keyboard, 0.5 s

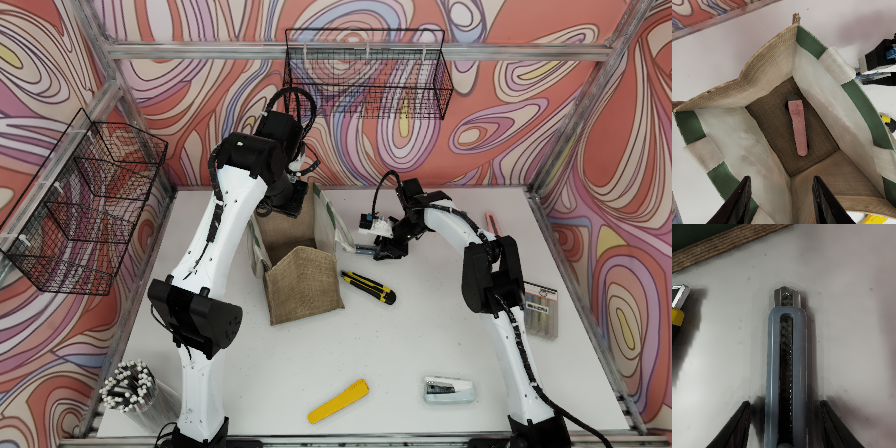R 117 873 619, -54 84 5, 12 2 99, 50. L -104 601 539, 5 91 40, 96 7 -29, 43. Camera 888, 0 77 63, 100 0 0

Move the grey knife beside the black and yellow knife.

-
